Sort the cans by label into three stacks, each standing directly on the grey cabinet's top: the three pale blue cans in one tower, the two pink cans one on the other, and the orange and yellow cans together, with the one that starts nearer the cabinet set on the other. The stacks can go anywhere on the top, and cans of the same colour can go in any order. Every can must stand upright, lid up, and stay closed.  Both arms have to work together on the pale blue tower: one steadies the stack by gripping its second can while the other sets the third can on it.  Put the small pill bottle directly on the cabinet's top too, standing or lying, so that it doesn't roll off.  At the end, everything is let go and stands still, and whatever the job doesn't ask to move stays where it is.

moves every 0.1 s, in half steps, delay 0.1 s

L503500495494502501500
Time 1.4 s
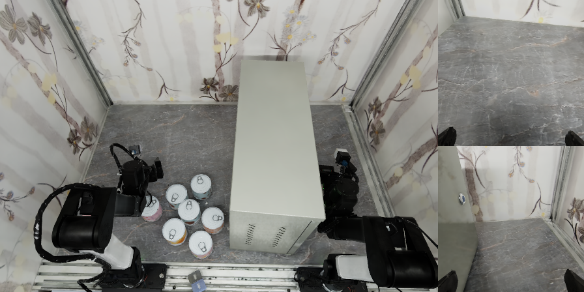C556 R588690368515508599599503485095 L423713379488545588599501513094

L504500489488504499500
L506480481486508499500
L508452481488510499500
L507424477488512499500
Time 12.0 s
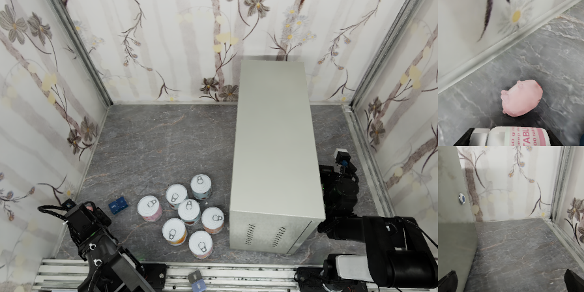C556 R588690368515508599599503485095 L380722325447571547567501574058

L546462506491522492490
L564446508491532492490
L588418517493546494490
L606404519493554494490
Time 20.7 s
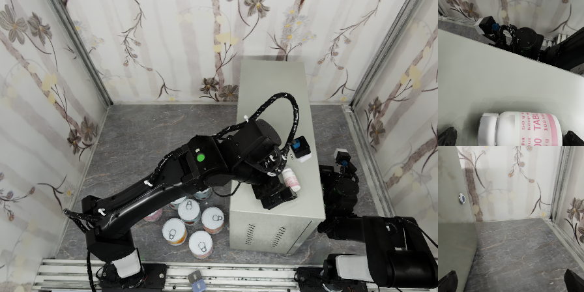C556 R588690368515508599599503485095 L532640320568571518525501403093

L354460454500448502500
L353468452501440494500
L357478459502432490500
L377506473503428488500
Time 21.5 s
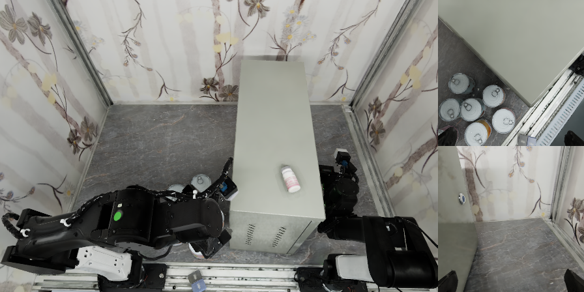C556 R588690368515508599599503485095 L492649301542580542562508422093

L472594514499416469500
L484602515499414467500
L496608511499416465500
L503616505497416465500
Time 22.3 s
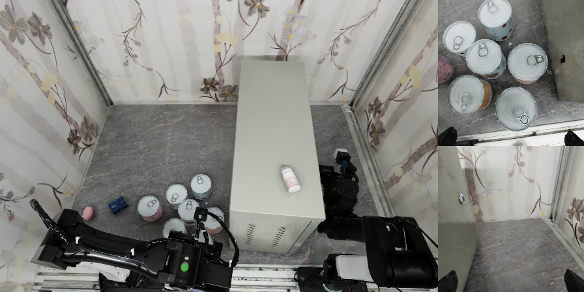C556 R588690368515508599599503485095 L479693299502580559598511482093

L515588495502444474500
L513560497503460478500
L509542498503472484500
L508524502503482486500
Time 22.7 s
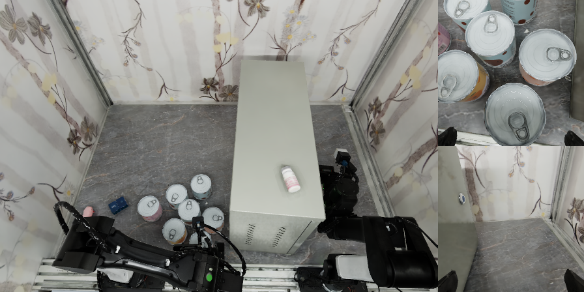C556 R588690368515508599599503485095 L479706299490579560600508505093

L506512501503488488500
L508506502501492488500
L506506501502492490500
L506504501502494492500
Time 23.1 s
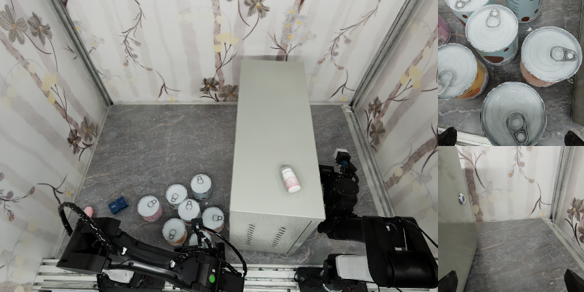C556 R588690368515508599599503485095 L480708299490579560599506509093

L506504501502494492500
L503504503501496494500
L502504502
hold
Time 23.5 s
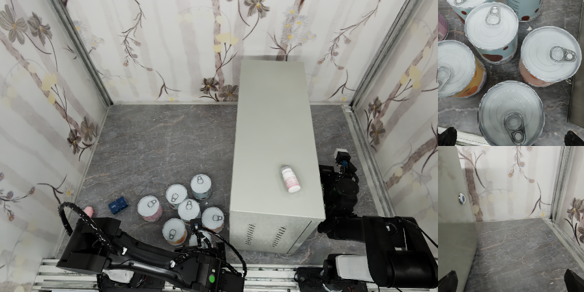C556 R588690368515508599599503485095 L480709299491579560599503512093

hold
hold
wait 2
L505508503507500497500
L509518506511498494500
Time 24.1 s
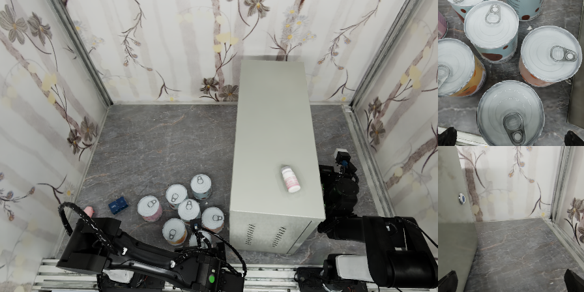C556 R588690368515508599599503485095 L480709299491579560599502512093

L509528508513498495500
L509532506515500495500
L509528506513502495500
L509524506513504497500
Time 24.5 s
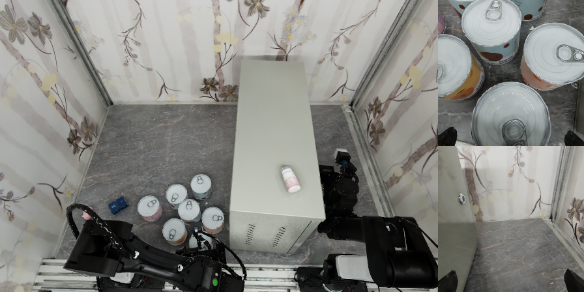C556 R588690368515508599599503485095 L480714300490576564599502514093

L509520508511504496500
L509518508511504498500
L508518510511504498500
L508518512508504500500
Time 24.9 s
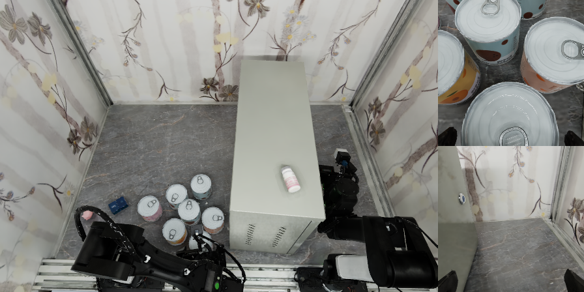C556 R588690368515508599599503485095 L480718301490573567599502513093

L505516515508504500500
L504516517508504500500
L504514521508504500500
L503512525506504501500
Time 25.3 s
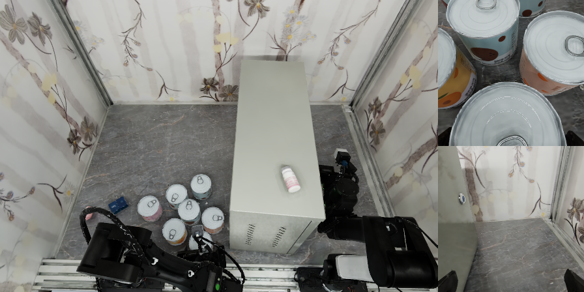C556 R588690368515508599599503485095 L480722302491571569599501512093

L499508524
L497506522503502503500
L499502514
L502496511
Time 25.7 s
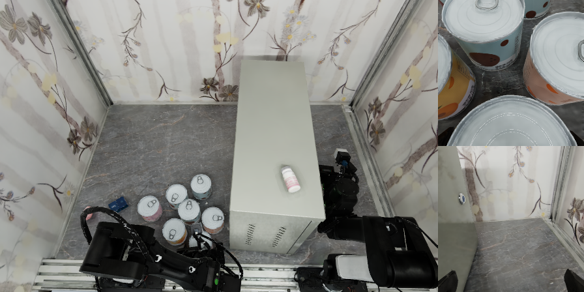C556 R588690368515508599599503485095 L479724305490571570599501513093

L503496507
L501496506
L501496506
L501496506503504503500
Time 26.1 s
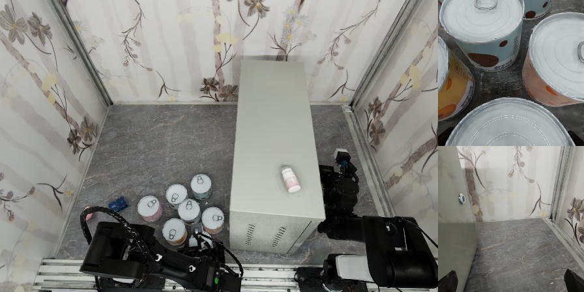C556 R588690368515508599599503485095 L479724305490571570599501513093

L501496506
L501496504
hold
hold
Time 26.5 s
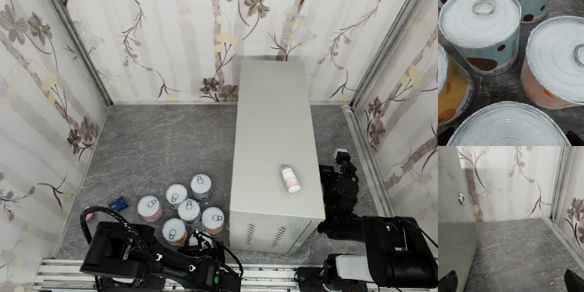C556 R588690368515508599599503485095 L479724306490570571599502512093

hold
hold
L500500500500500500465
L500500500500500500465
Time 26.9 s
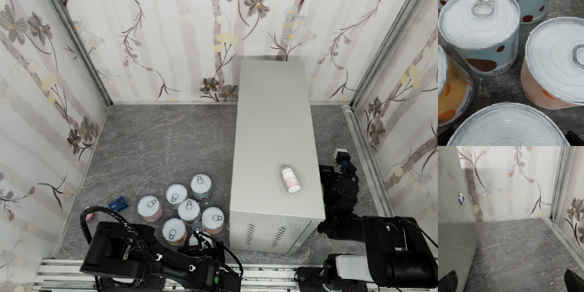C556 R588690368515508599599503485095 L479724306490570571599502511085

L500500500500500500482
L500500500500500500485
L500500500500500500485
L500500500500500500485
L496484499499502504490
L492468498500504508490
L495434495502512511490
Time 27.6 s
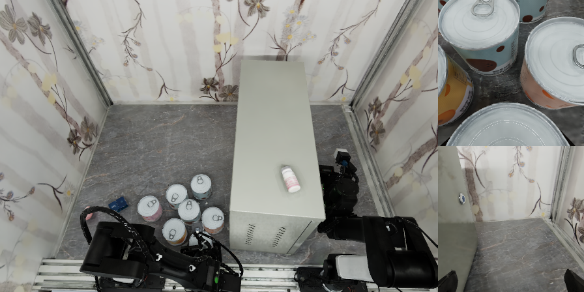C556 R588690368515508599599503485095 L479723306490570571599503511074

L500400492502520511490
L506366491501534506490
L506350493502548509490
L505346505502552511490
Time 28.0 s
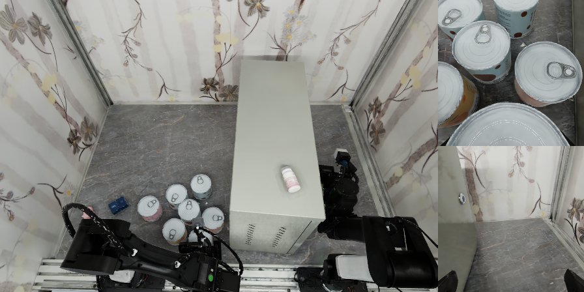C556 R588690368515508599599503485095 L480710305497570571600503502074

L508350520501552515490
L515352534501550513490
L520354541502550509490
L522354540501552506490
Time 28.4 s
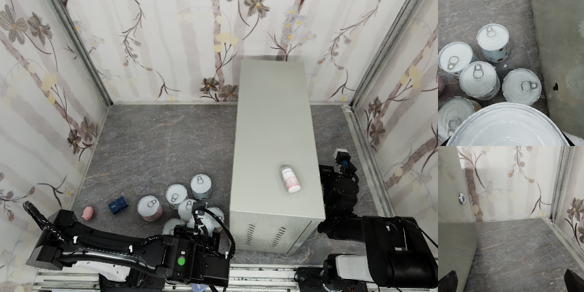C556 R588690368515508599599503485095 L482687308512572569598504479074

L523354534499554504490
L529354529500558502490
L529354527498560498490
L533358526499564496490
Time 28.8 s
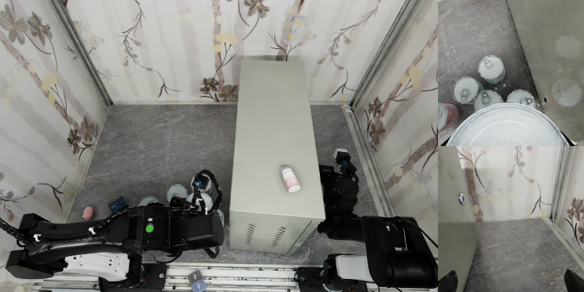C556 R588690368515508599599503485095 L483666316522573565591508460074

L538358524498566491490
L548364523499568487490
L560370523499570487490
L567386523499570485490
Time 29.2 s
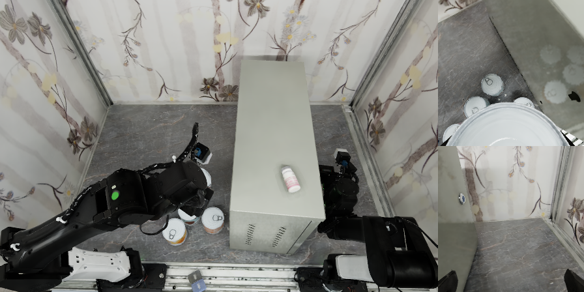C556 R588690368515508599599503485095 L483648324534576555580507441074

L569392521502568482490
L564406516503560478490
L561414511505554477490
L556424508508540473490
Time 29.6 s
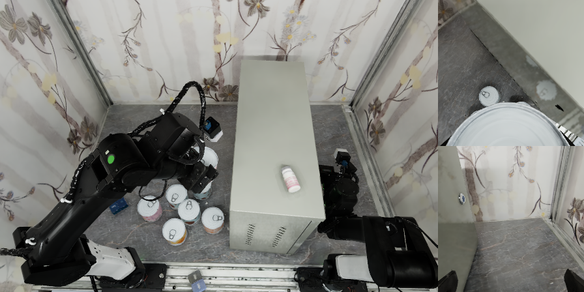C556 R588690368515508599599503485095 L488637331544580541563505423074

L549428509510530472490
L542436503512522472490
L538438502512516472490
L537440500512512472490
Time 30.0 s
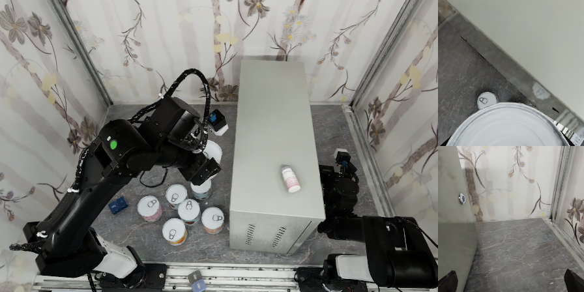C556 R588690368515508599599503485095 L490635333547580537558503418074

L536440502512510472490
L536440502512510472490
L536440502512510472490
L534444503512508474490
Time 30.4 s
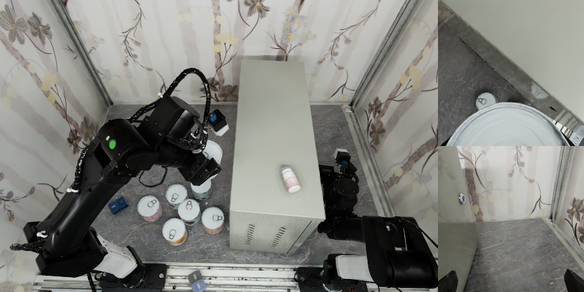C556 R588690368515508599599503485095 L490634332549579536556502417074

L531456509511506478490
L527466510510504482490
L520474511509502488490
L514480509508502491490
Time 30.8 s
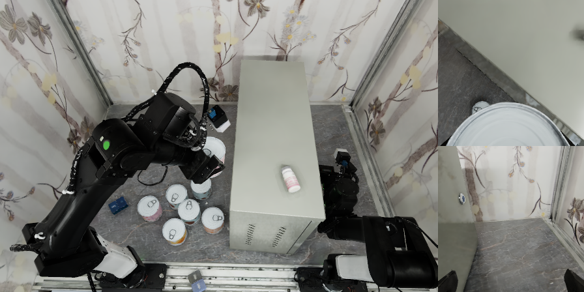C556 R588690368515508599599503485095 L493630332556575536554500416074

L509486508506500493490
L505492505
L502496502
hold
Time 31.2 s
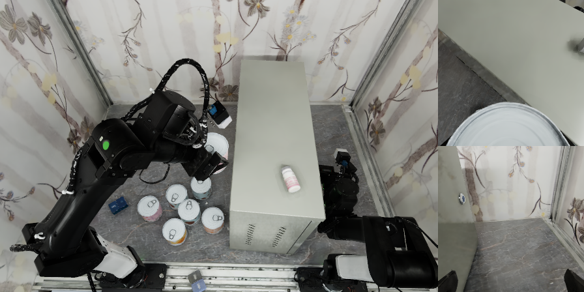C556 R588690368515508599599503485095 L495628333559572538553501415074

L496504499
L496504499
L496504499
L496504499
L496504499
hold
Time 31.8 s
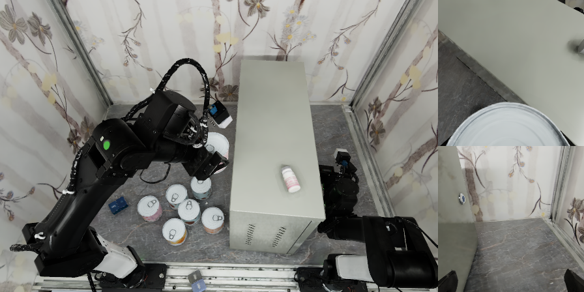C556 R588690368515508599599503485095 L495628333559572538553501415074

hold
L496496499
L496496499
L498496500
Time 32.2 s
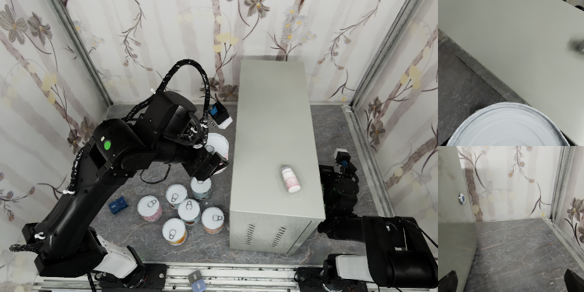C556 R588690368515508599599503485095 L495629333559572537553500416074

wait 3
L511500504500498502490
L522500511500496502490
L552500517
L578506525499494504490
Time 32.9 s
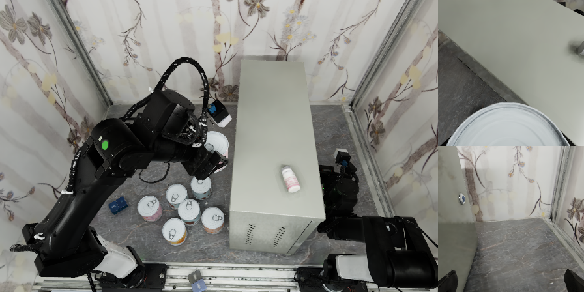C556 R588690368515508599599503485095 L495627334559571539554501416074

L602514528497496505490
L606520531497494505490
L590522530497494505490
L571526523497496505490
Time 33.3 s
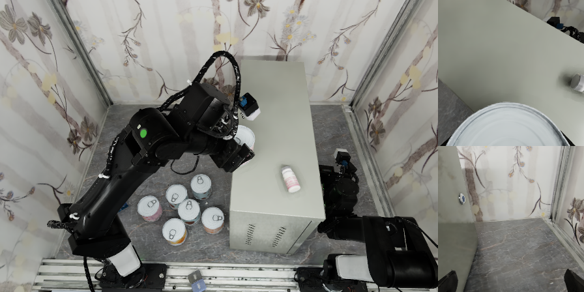C556 R588690368515508599599503485095 L512627338560570538553501415074

L548518516499496504490
L534514511500498502490
L521512507
L513514505
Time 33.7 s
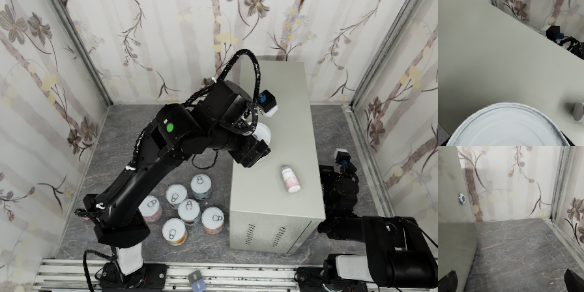C556 R588690368515508599599503485095 L520629341560570538553501415074

L512520503
L512526503
L510528502
L503510497
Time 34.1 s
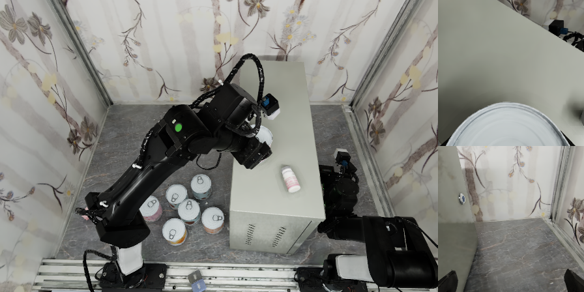C556 R588690368515508599599503485095 L521633342559572537553501415074

L496506491
L492514490502496502490
L492512490
L493512492
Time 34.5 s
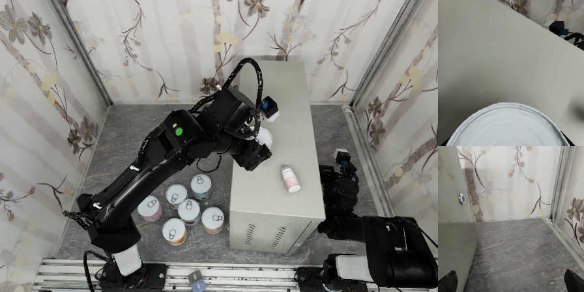C556 R588690368515508599599503485095 L521634342560570538553501415074

L495512493
L495512493
L495512493
L495512493
L495512493
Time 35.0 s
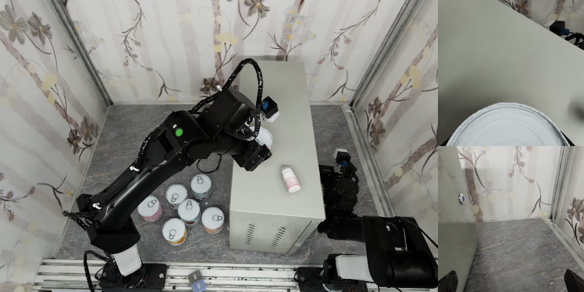C556 R588690368515508599599503485095 L521634342560570539553501415074

L495512493
L495512495
L495512495
L495510495
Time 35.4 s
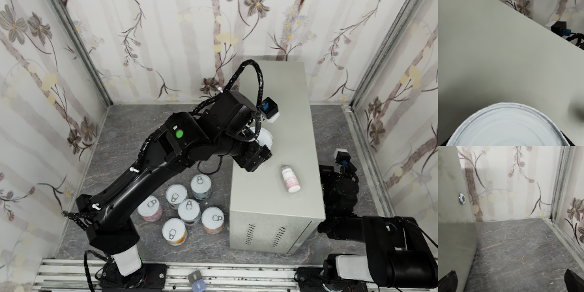C556 R588690368515508599599503485095 L521634342559570540554502416074

L495512495
L495510495
L495510495
L495510495
L495510495
L497510497
L495510497
L495510497
L497510497
L497510497
L496510499
L496510499
L496510499
L498508500
L498508500
L498508500
L498508500498500502521
L498508500498500502521
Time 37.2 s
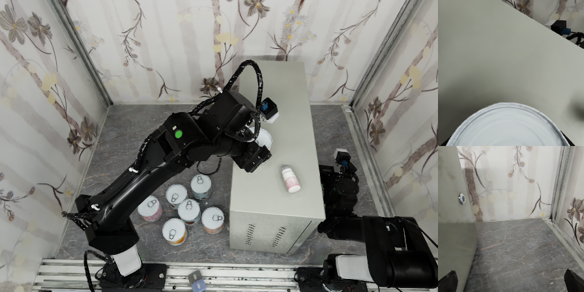C556 R588690368515508599599503485095 L521635341558571539554502416076

L502504500498500500516
L514476509506502489500
L522466513510502484500
L522466513510502484500
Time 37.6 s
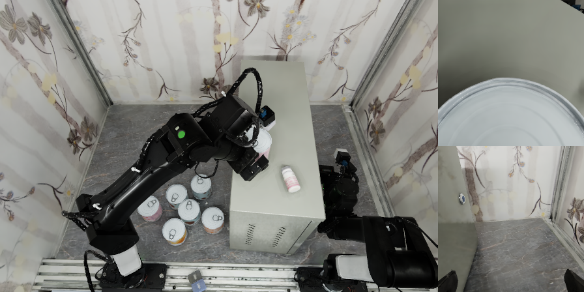C556 R588690368515508599599503485095 L518640339553577536554502416093

L507464508509498486500
L487466501507494487500
L450466485506484489500
L420464471506476491500
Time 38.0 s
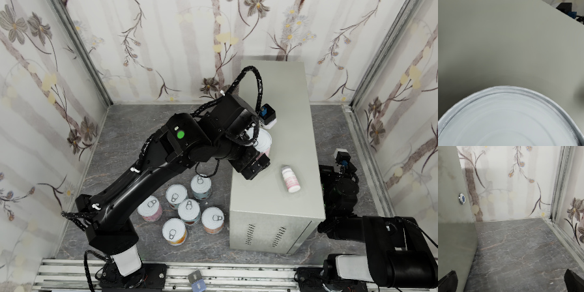C556 R588690368515508599599503485095 L518638339555575537554501416093

L387464455508460490500
L368468449510448490500
L363498452508440491500
L364520465508434493500
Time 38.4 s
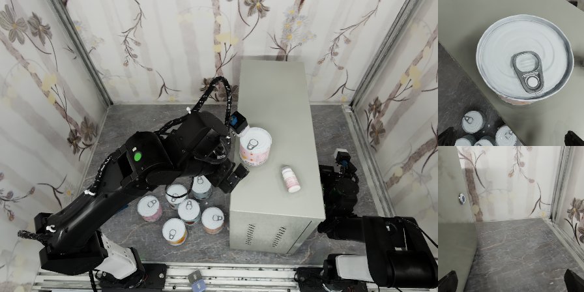C556 R588690368515508599599503485095 L501633329552571547566501425093

L382560477505432497500
L397584482505432497500
L413612487505432497500
L420622491505434497500
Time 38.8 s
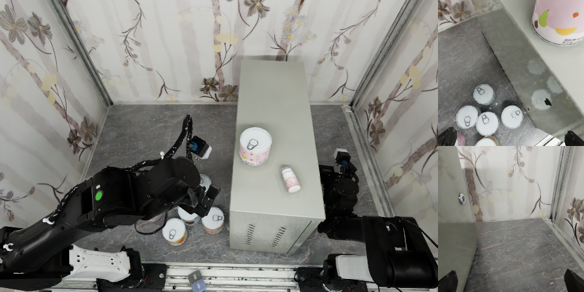C556 R588690368515508599599503485095 L484643320540570559582501443093

L423626496510434494500
L427626499512436490500
L428626501517440489500
L427624505519442488500
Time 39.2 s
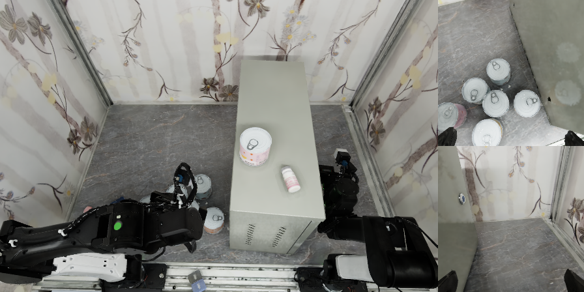C556 R588690368515508599599503485095 L474666315523571567594502465093

L433618508521448486500
L437614509521452486500
L445594511521460488500
L453578510520468492500
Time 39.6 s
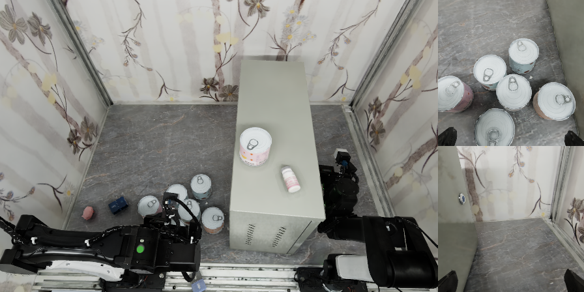C556 R588690368515508599599503485095 L464688313509568573599502486093

L461554512519478498500
L465538511517486506500
L473518513517490508500
L477504513514494509500
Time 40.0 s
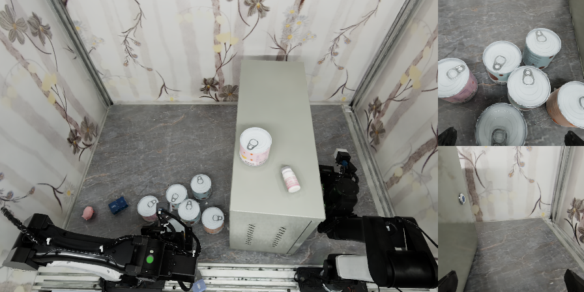C556 R588690368515508599599503485095 L460698313504566575600497497093

L479496514514496509500
L479494514514500511500
L479496514514500513500
L479496514515500514500
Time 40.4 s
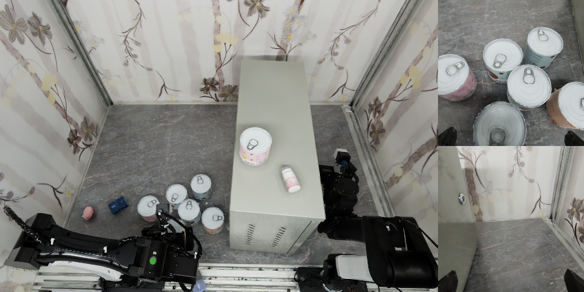C556 R588690368515508599599503485095 L460699313504565576600496499093

L481496512514500513500
L483494511510500510500
L489496506505500507500
L493498503
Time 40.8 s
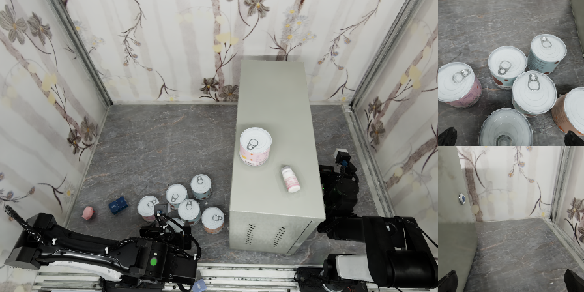C556 R588690368515508599599503485095 L458698314501561579600500498093

L496500501
hold
hold
hold
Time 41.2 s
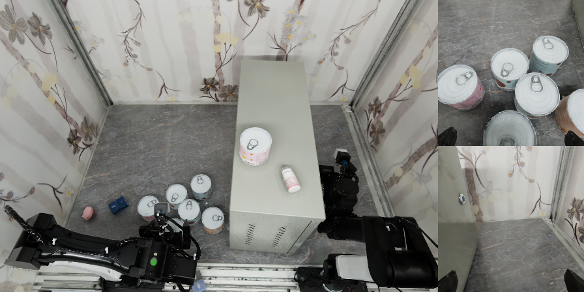C556 R588690368515508599599503485095 L457698315501561580600501498093

L507514504505500495500
L513524507512502490500
L514548509517502487500
L517560508519504486500
L519558506515504487500
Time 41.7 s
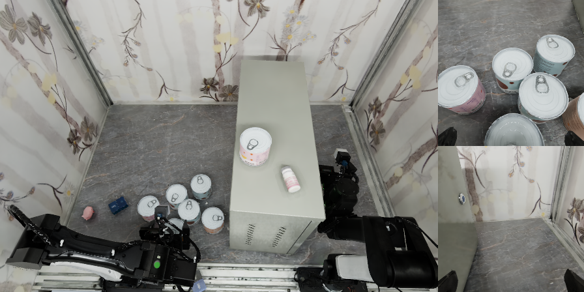C556 R588690368515508599599503485095 L456703316500556583600504498093

L522546503511504486500
L524530501505504485500
L522522501503502484500
L518520500503502486500
